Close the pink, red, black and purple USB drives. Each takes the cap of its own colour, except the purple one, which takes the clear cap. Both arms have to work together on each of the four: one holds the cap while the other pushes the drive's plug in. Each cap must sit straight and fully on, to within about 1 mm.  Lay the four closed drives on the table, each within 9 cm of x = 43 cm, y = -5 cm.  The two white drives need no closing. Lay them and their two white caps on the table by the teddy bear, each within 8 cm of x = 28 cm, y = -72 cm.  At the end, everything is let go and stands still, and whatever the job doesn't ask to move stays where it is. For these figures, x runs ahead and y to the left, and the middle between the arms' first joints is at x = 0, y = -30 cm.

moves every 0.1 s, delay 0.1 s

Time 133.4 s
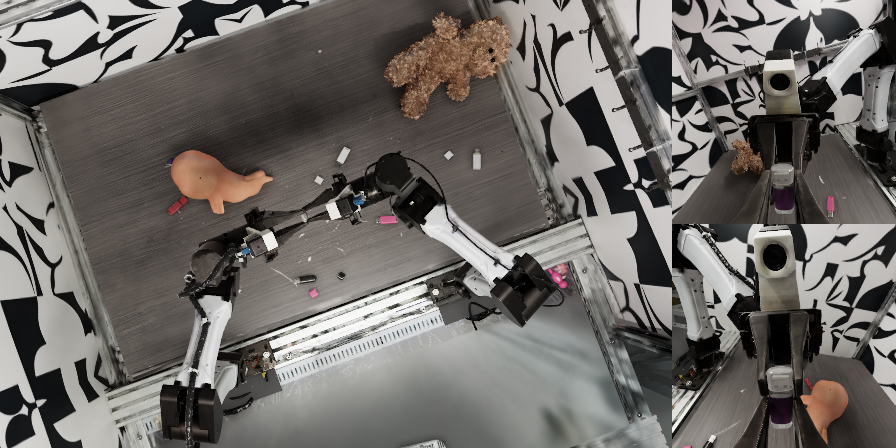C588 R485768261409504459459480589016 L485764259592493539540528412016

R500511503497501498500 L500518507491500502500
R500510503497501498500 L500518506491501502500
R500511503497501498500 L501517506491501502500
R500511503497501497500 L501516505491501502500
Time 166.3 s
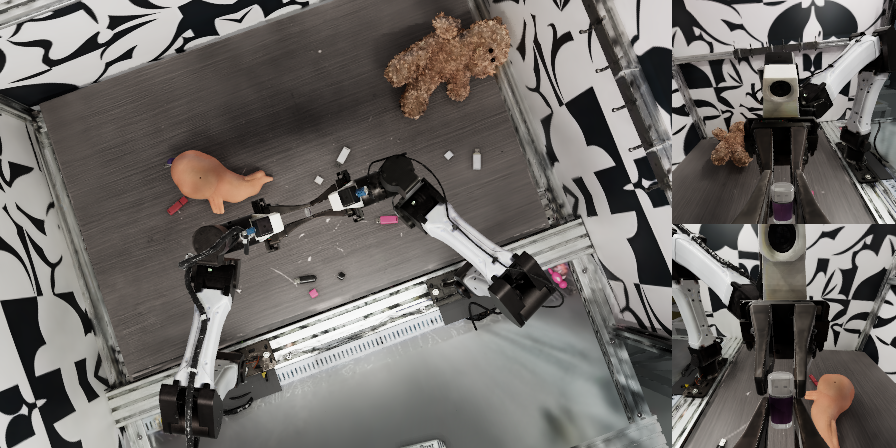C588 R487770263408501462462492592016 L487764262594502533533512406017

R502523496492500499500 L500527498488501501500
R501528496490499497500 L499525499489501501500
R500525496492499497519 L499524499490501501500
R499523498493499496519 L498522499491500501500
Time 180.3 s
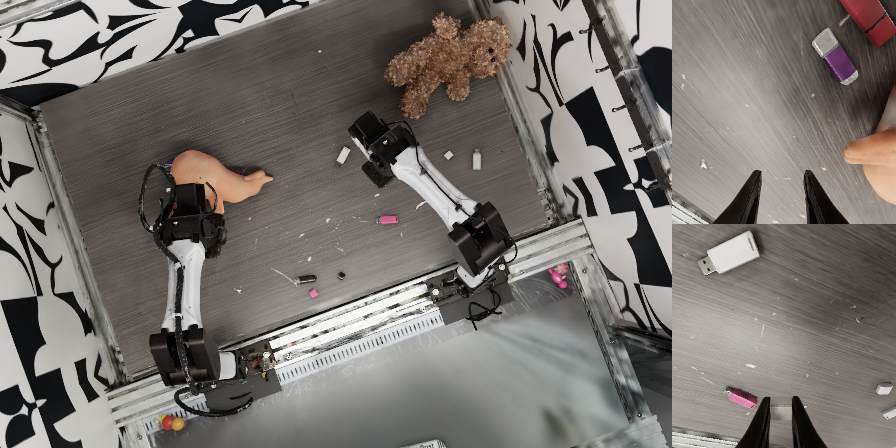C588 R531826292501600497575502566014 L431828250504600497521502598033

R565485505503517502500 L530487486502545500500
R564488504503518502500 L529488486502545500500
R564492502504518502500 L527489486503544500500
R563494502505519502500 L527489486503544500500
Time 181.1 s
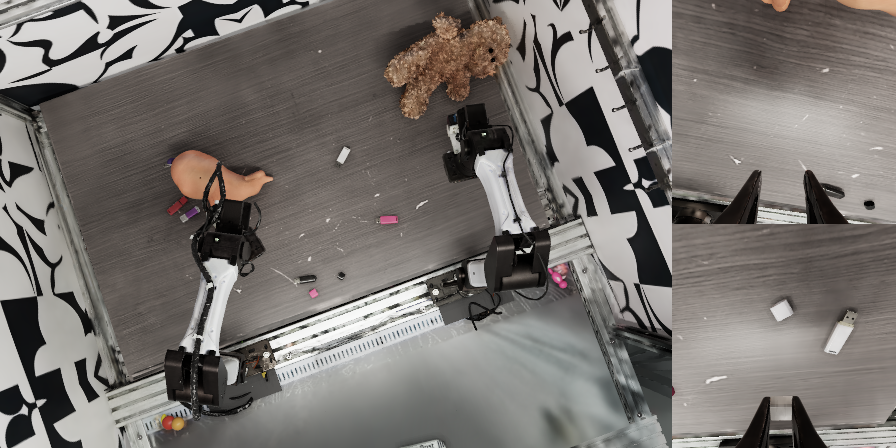C588 R575828293499600495597502523014 L449827241502600493588502548033

R552518519507516500500 L524492486503545499500
R548526528506514500500 L524492486503545499500
R534530532505508500500 L523493487503545498500
R523527535506504500500 L522494487503544498500
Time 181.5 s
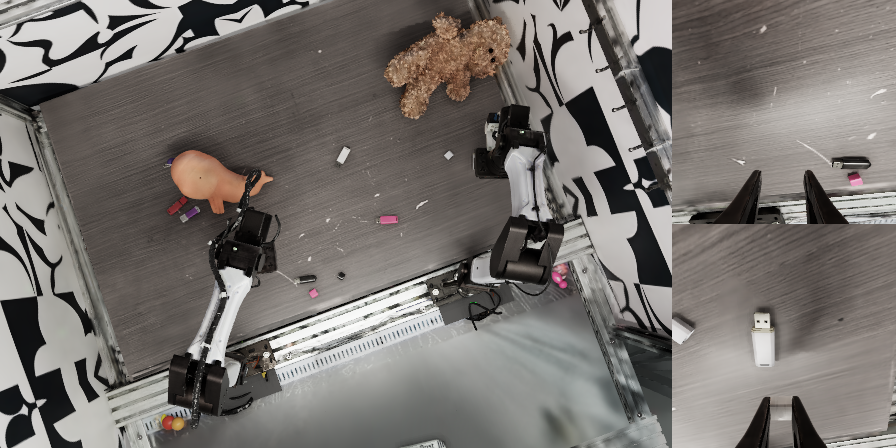C588 R592837295498600495600502502014 L456827236500600492600501507033

R513514530508500499500 L522495487503544498500
R508503526509499499500 L523495487504544498500
R506498520508499499500 L523495488504545497500
R505499517507499499500 L523496490504545497500
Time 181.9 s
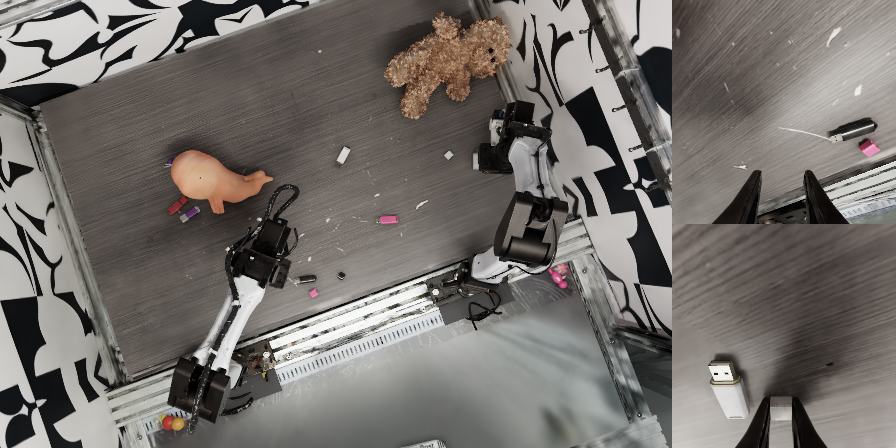C588 R595844299498600494600502499014 L462828230497600491594500465033

R505499517507499499500 L523497491504544496500
R505499517507499499500 L524498491504544496500
R505499517507499499500 L524499491504544496500
R506499517507499499500 L525499492504545496500
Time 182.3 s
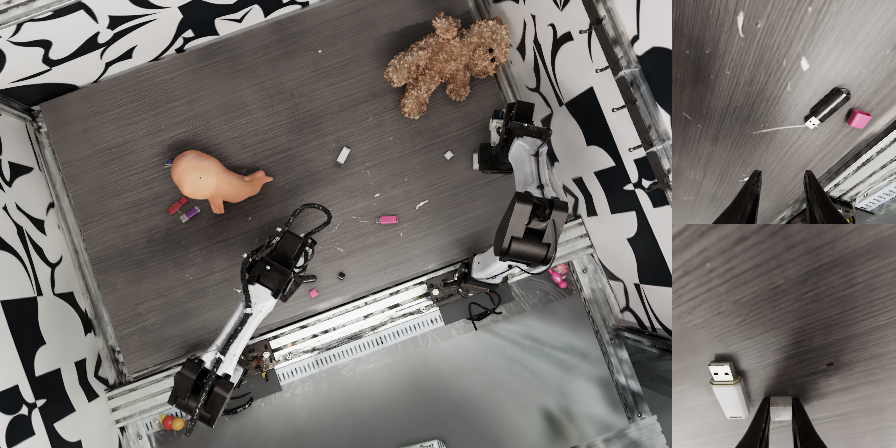C588 R595844299498600494600502499014 L468829226494599492571498429033

R506499517507499499500 L527502495504545495500
R506499517507499499500 L529505496504544495500
R505499517507499499500 L529512503503538495500
R505499517507499499500 L529518508502531496500
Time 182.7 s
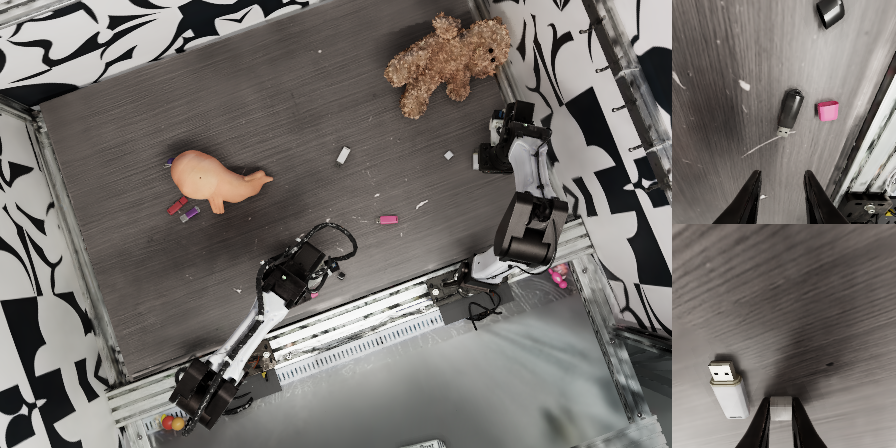C588 R595844299498600494600502499014 L475831223493600496535498406033

R505499517507499499500 L522514509502520497500
R506499517507499499500 L516505508503512496500
R506499517507499499500 L512496507504507495500
R506499517507499499500 L510495505503505496500
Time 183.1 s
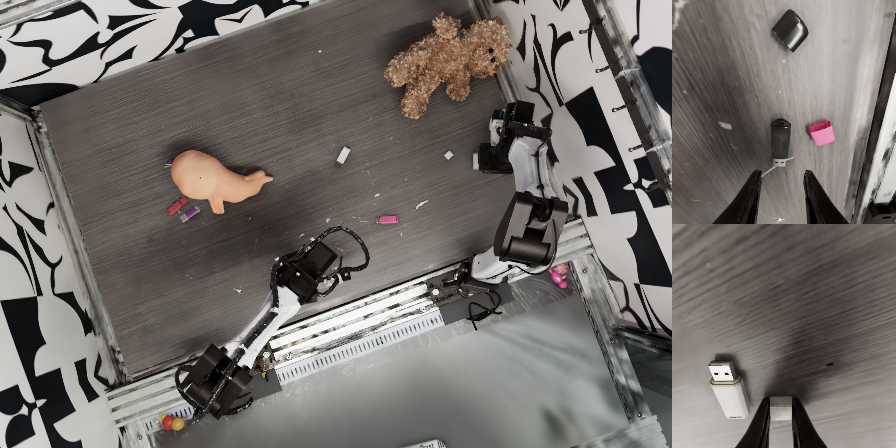C588 R595844299498600494600502499014 L478837224492600496517497402033

R505499517507499499500 L509495504503503496500
R505499517507499499500 L508495503502503496500
R505499517507499499500 L508495503502503496500
R506499517507499499500 L508495502502503496500
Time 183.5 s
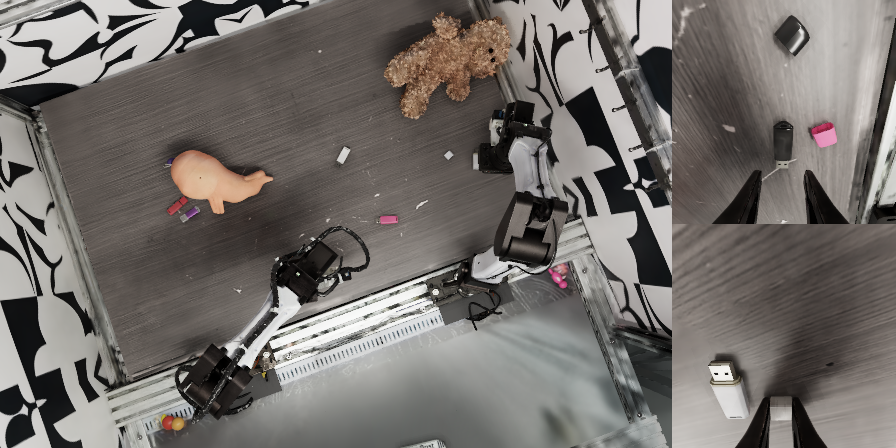C588 R595844299498600494600502499014 L479837225493600497516498401033

R506499517507499499500 L508495502502502496500
R506499517507499499500 L508495502502502497500
R505499517507499499500 L508495502502502497500
R505499517507499499500 L508495502502502497500
R505499517507499499500 L508495502502502496500
R506499517507499499500 L508495502501502496500
R506499517507499499500 L508495502501502496500
R506499517507499499500 L507495502501502496500
R505499517507499499500 L507495502501502496500
R505499517507499499500 L507495502501502496500
R505499517507499499500 L508495502501502496500
R506499517507499499500 L508495501501502496500
R506499517507499499500 L508495502501501497500
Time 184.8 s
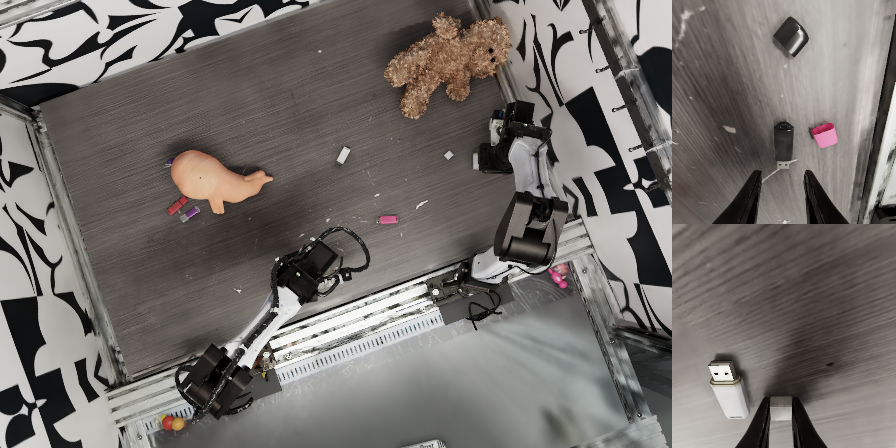C588 R595844299498600494600502499014 L479837225493600497515499401033

R506499517507499499500 L507495502501501497500
R505499517507499499500 L507495502501501497500
R505499517507499499500 L507495502501501497500
R505499517507499499500 L507495502501501497500
R506499517507499499514 L507495502501501497500
R506499517507499499514 L507495502501501497500
R506499517507499499510 L507495502501501497500
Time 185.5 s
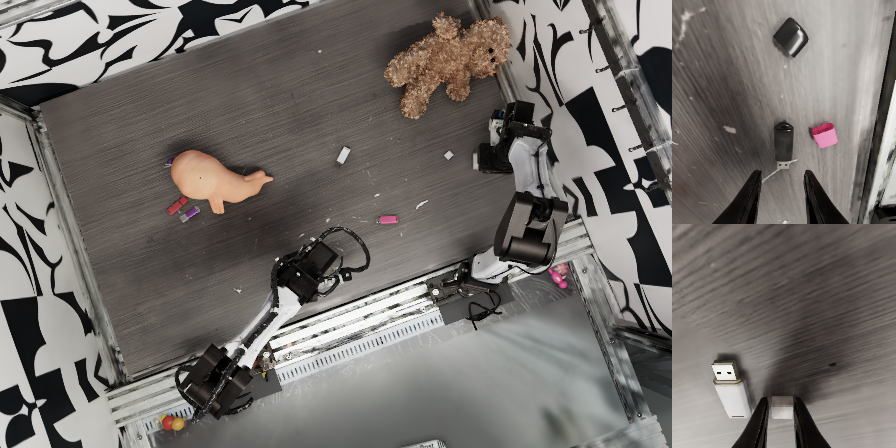C588 R595844299496600494600504500022 L479837225493600498514499401033

R507499516506499498500 L505496501501501497500
R507499516506499498500 L503497501
R507499516506499498500 L502498501
R507488516506499498500 L503505501501499499500
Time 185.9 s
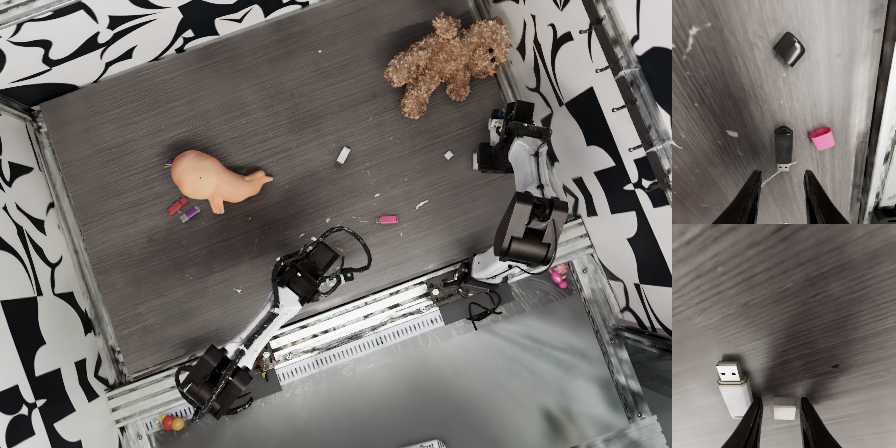C588 R594844299496600495600504500027 L480836225495600498514498401033

R507477516506499498500 L505512501
R500469509506499498514 L504516500
R491463499505498498514 L501521498
R477463490504496499508 L497522496498497502500
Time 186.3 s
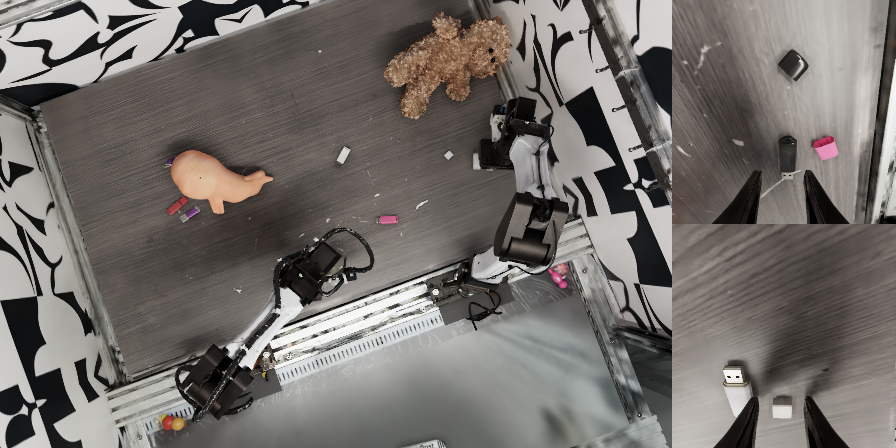C588 R595841301497600498600503500037 L483837227497600500512501401033

R466465488503494499500 L496520496498497502500
R460471486501494500500 L496517497499497501500
R473480488 L496514496
R474483488500498500500 L496513496
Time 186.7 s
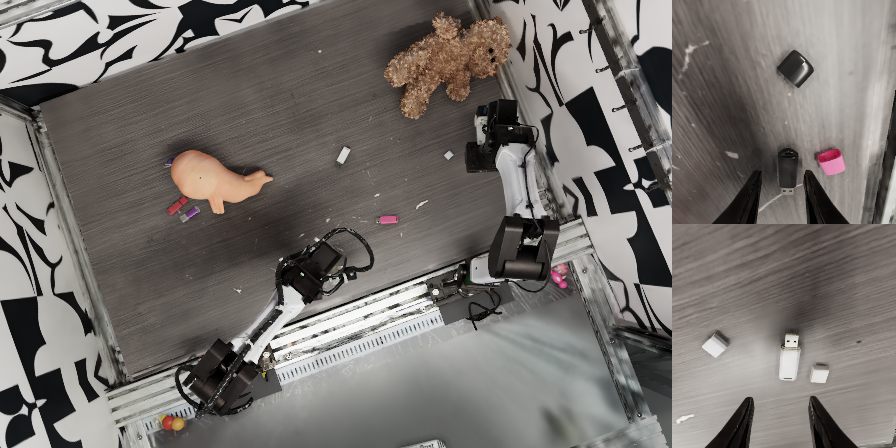C588 R584834299497600500600503509041 L483841227497600500513501401033

R470483487501498500500 L496512496498498502500
R464482487502496500500 L495512495498498502500
R471483490503497500500 L495511494498498502500
R478485492502499500500 L494510494498498502500
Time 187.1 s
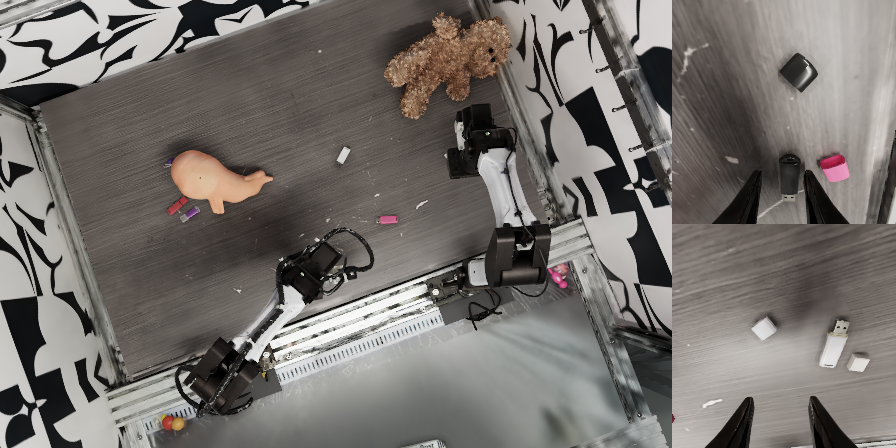C588 R573832295498600498599502515041 L483842227497600501513501401033

R482487492502500500500 L495509495498498502500
R481487492502499500500 L495509495497498502500
R483487493 L494509494497498502500
R487487494503499500500 L494508494497498502500
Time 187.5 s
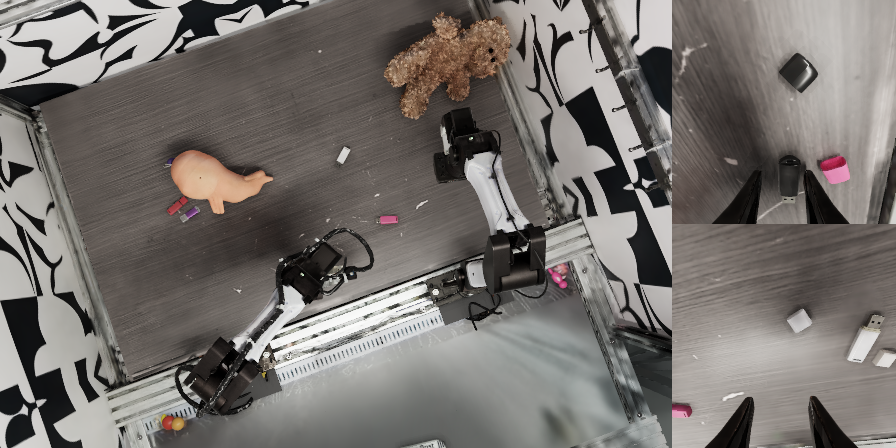C588 R567831293498600498598502518041 L483842227498600501513501401033

R491487495 L494508495498498502500
R492487496 L494508495498498502500
R493488496503500501500 L494508495498498503500
R493488497 L494508495498498503500
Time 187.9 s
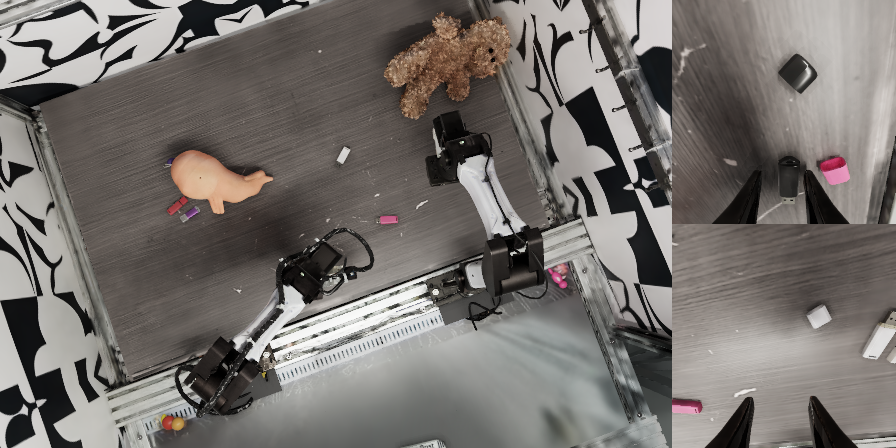C588 R563830291498600498598502519041 L483842227498600501513501401033

R493488497503499501500 L494508495498498503500
R494488498 L494508495498498503500
R497488499 L494508495498498503500
R499488499 L494507495498498502500
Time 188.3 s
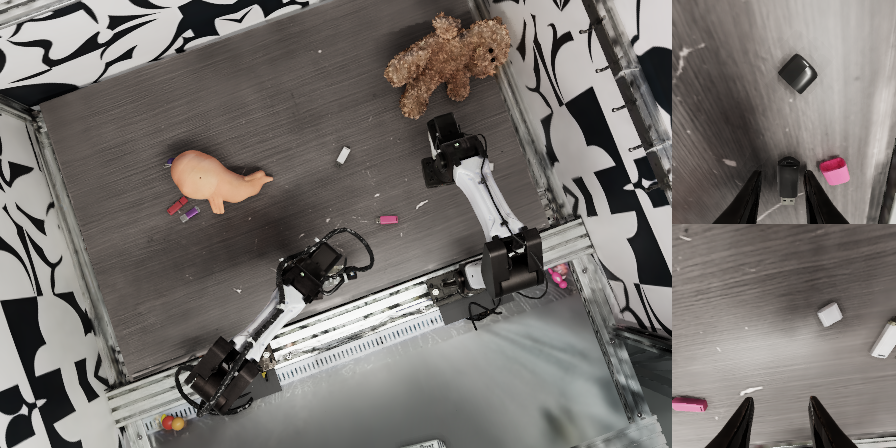C588 R561830290498600498598502520041 L483843227497600500514501401033

R500488500 L495505496
R500488500 L497502499
R500488500 L498501500
R500488500 L498501500
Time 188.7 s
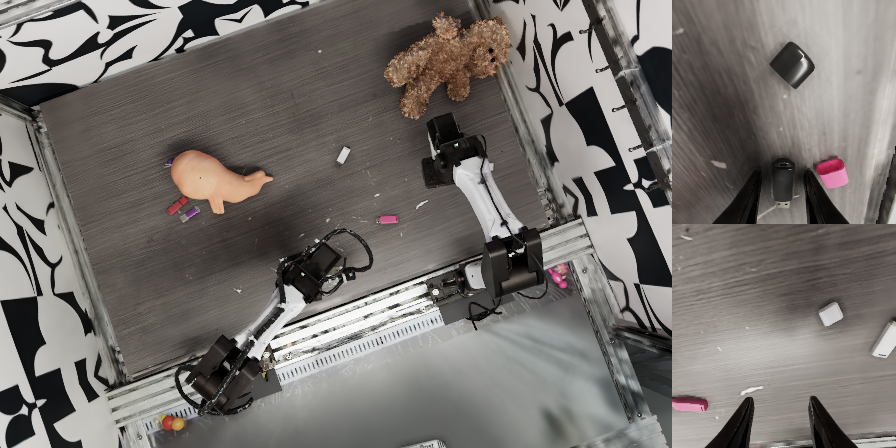C588 R561830290498600498598502520041 L482844226496600499515499401033

R500488500 L498501500
R500490500 L498501500
R499493501 L498501500
R499497502 L498501500
